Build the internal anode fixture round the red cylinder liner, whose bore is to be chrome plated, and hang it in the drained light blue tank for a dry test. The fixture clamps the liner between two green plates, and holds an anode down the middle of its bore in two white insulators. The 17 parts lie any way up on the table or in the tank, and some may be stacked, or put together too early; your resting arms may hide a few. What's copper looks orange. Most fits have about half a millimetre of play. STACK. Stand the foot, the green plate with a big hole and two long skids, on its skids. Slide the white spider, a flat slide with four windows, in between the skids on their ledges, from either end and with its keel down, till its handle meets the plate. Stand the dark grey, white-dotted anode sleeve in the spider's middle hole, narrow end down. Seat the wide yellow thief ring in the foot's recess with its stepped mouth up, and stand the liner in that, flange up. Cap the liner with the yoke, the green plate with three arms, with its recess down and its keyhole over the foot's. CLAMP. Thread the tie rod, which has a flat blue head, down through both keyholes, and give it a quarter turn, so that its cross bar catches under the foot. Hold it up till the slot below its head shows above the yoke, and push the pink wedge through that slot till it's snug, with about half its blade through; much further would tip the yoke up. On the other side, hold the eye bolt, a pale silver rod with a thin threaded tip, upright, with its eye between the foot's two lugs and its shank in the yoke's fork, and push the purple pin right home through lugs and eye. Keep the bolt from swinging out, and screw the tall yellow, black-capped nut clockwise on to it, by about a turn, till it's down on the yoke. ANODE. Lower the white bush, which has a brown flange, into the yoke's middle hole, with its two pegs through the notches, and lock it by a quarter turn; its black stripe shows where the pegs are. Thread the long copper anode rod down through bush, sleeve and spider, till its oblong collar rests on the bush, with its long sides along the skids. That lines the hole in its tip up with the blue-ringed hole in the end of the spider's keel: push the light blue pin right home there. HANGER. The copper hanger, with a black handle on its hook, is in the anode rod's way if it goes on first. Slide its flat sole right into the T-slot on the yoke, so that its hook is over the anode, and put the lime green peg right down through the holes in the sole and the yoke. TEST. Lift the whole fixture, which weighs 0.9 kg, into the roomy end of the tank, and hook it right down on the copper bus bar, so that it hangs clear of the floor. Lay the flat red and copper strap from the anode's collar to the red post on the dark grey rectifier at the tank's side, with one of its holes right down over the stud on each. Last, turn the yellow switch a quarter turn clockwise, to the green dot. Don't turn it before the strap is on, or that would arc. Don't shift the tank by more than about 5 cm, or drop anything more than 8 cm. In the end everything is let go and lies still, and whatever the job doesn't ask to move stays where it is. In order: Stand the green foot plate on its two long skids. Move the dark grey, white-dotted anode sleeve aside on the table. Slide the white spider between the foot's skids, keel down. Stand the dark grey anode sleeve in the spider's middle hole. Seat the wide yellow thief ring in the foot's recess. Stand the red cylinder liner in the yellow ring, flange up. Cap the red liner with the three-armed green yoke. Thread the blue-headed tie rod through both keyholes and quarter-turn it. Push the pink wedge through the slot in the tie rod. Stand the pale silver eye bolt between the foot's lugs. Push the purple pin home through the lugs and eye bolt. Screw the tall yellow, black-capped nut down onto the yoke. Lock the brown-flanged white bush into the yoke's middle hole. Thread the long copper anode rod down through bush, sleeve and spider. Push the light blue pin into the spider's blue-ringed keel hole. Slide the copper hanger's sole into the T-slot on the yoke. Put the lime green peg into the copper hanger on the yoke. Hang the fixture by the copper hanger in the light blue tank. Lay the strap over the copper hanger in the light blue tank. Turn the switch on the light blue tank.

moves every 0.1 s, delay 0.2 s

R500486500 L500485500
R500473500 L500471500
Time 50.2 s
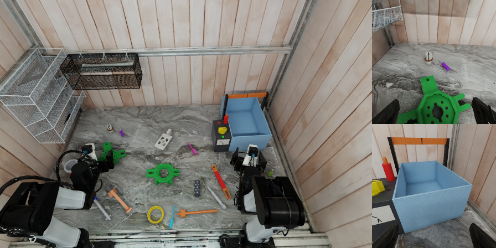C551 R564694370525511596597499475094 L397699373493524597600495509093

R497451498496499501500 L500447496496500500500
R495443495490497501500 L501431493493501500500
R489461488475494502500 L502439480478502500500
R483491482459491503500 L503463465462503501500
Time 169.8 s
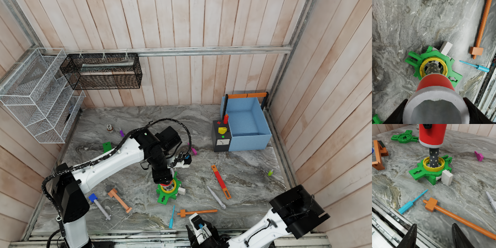C551 R501707300452543576584499554047 L475690339513599501521498402067

L500496501
L500497501
L500497501
L500498500
L499498500
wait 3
L500505500
L500512500501500499490
L500518500
L499523499
L500522500
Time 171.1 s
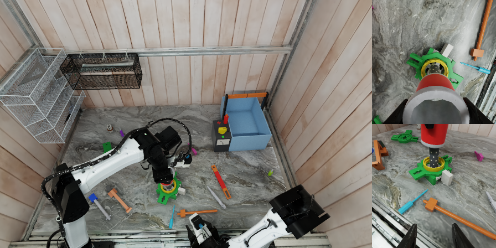C551 R501707300452543576584499554047 L476691339514599502521499402068

L501520501
L501518501
L501518501
L500517500
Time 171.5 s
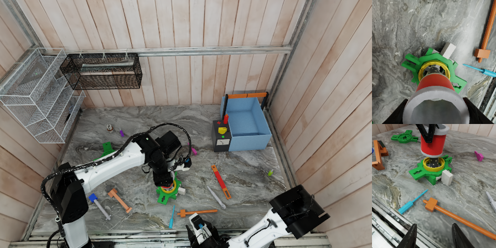C551 R501707300452543576584499554047 L476697339514599502521499402068

L500516500
L499513499
L499510499
L498509499
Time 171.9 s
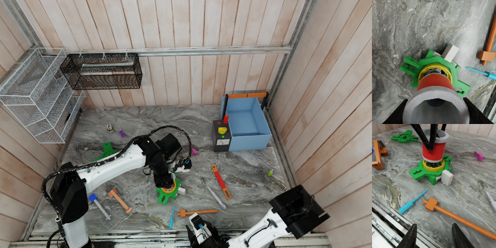C551 R501707300452543576584499554047 L476700339515599502521499402068

L498509498
L498510498
L497511497
L497511498
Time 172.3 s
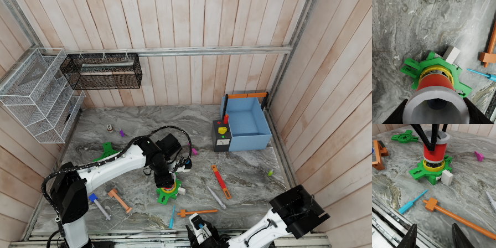C551 R501707300452543576584499554047 L476701340516599503521500402068

L498512498
L500511499
L501511499
L502512499
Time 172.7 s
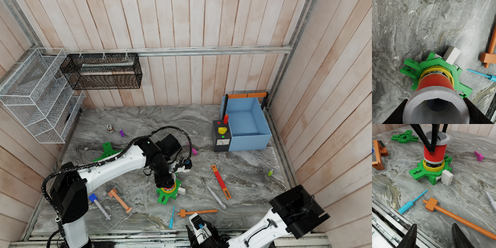C551 R501707300452543576584499554047 L477701340516599503521500402068

L503512500
L503512500499500501490
L503512500499500499490
L501514500500500497490
L499516498500500495490
L496515496501500494490
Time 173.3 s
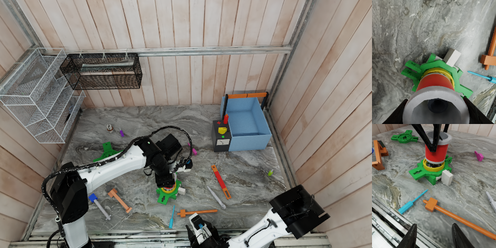C551 R501707300452543576584499554047 L478702340518598504521501402068

L495510496502501492490
L495509497500501495490
L497509498
L498509500
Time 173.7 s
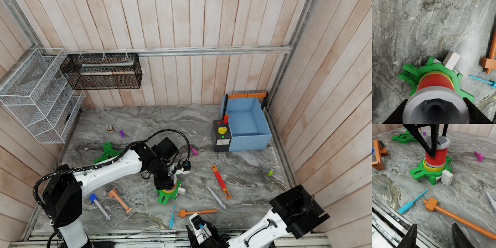C551 R501707300452543576584499554047 L477704339525597507521502402068

L498509500
L498509499
L498509500
L498508500
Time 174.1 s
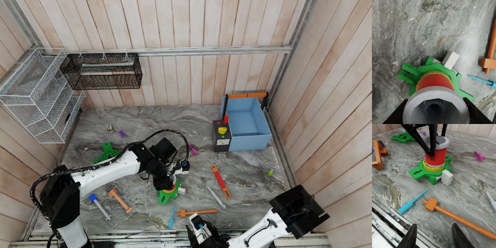C551 R501707300452543576584499554047 L477704339526596507521501402068

L498508499
L498508499
L498508499
L498508499
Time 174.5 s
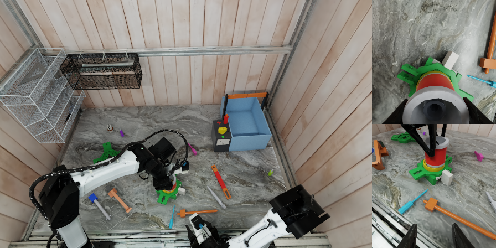C551 R501707300452543576584499554047 L477704339527596506520500402068

L498508500
L500503500
L502499500500500501490
L500492500498500505490
L498485500497500510490
L496486500496500512490
L493493499496500514490
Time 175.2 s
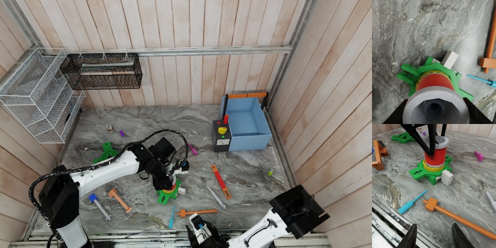C551 R501707300452543576584499554047 L477703339527596505520500402068

L489501494496500513490
L490505493496500511490
L492503495498500508490
L496500498499500505490
